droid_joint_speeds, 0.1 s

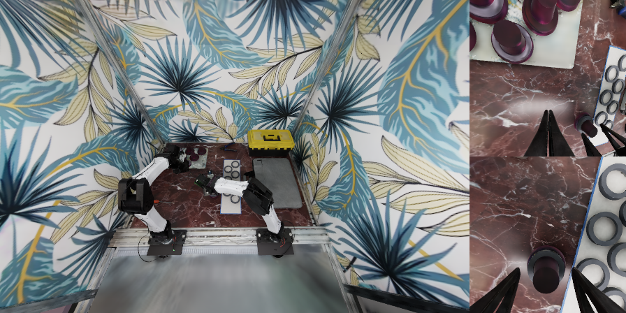R joints 61 118 87 -41 18 44, 267 68 51, 39 10 -91, 23 -97 0, 74. L joints -3 99 75 -47 13 -14, 385 247 106, 29 -25 -92, 9 -95 28, 0. Camera -110 -56 888, 62 -2 -79, -2 -100 2

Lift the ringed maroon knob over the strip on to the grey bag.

[0.00, 0.01, 0.02, -0.02, -0.01, -0.01, 0.32, 0.02, 0.39, 0.48, -0.02, -0.32, 0.26, 0.81]
